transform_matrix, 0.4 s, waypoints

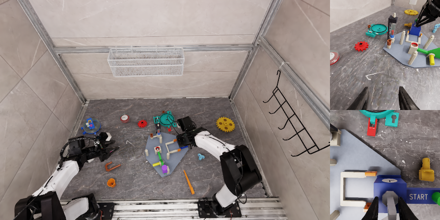R 344 -156 70, 40 14 -91, 31 -95 0, 29. L 283 221 135, 53 -73 -43, -80 -60 1, 40. Camera -104 -50 896, 64 0 -77, -2 -100 -1
right matrix: 0.860 0.315 0.402 0.344 0.283 -0.949 0.137 -0.156 0.425 -0.004 -0.905 0.070; gripper: 0.029
left matrix: 0.263 -0.803 0.534 0.283 -0.344 -0.595 -0.726 0.221 0.901 0.007 -0.433 0.135; gripper: 0.040

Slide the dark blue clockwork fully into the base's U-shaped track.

right matrix: 0.831 0.425 0.358 0.323 0.408 -0.904 0.125 -0.164 0.377 0.042 -0.925 0.108; gripper: 0.031
left matrix: 0.261 -0.804 0.534 0.283 -0.346 -0.595 -0.726 0.221 0.901 0.005 -0.433 0.135
